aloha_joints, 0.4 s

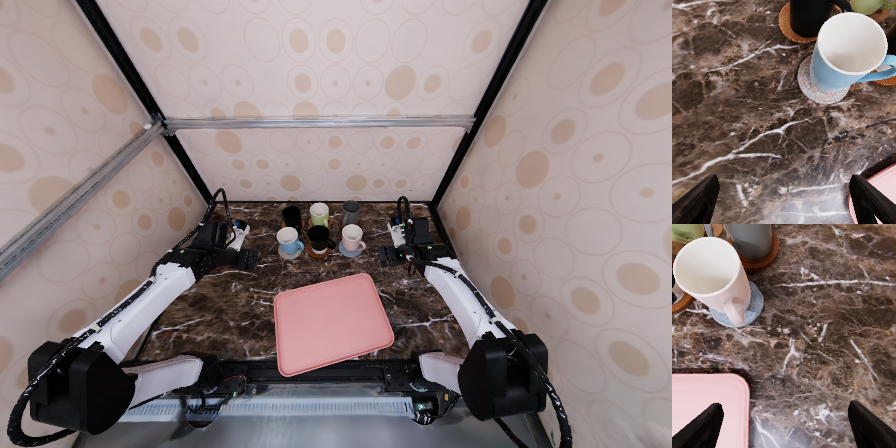R joints 5 75 57 -36 -4 -7, 342 -261 163, 57 13 -81, 23 -97 0, 95. L joints -9 74 55 -36 3 5, 334 244 161, 56 -14 -81, -25 -97 0, 95. Camera -61 -58 798, 64 -1 -77, -1 -100 0
[-0.154, 1.297, 0.967, -0.627, 0.051, 0.081, 0.99, 0.092, 1.311, 0.993, -0.632, -0.073, -0.117, 0.99]

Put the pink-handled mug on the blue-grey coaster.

done
